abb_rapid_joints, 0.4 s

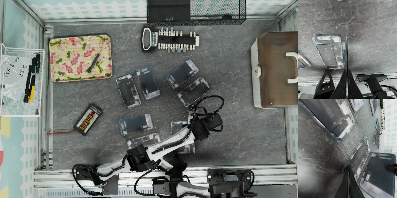R joints 96 102 47 -42 46 31, 97 -52 21, 73 -1 -68, 63 -38 68, 0. L joints -63 139 134 -84 8 -68, 199 -125 85, -12 -7 -99, 11 -99 6, 2. Camera 218 79 1457, 9 0 -100, 3 -100 0
T_ROB_R: MoveAbsJ [96.1,102.0,47.1,-41.7,46.2,30.7], vmax, fine, tool0;
T_ROB_R: g_MoveTo 0.0;
T_ROB_L: MoveAbsJ [-62.9,139.2,134.5,-84.1,7.8,-68.2], vmax, fine, tool0;
T_ROB_L: g_MoveTo 2.3;

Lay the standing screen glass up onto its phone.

T_ROB_R: MoveAbsJ [96.1,104.4,46.7,-40.7,42.6,30.5], vmax, fine, tool0;
T_ROB_L: MoveAbsJ [-62.9,140.2,134.2,-85.4,6.8,-68.7], vmax, fine, tool0;
T_ROB_L: g_MoveTo 0.0;
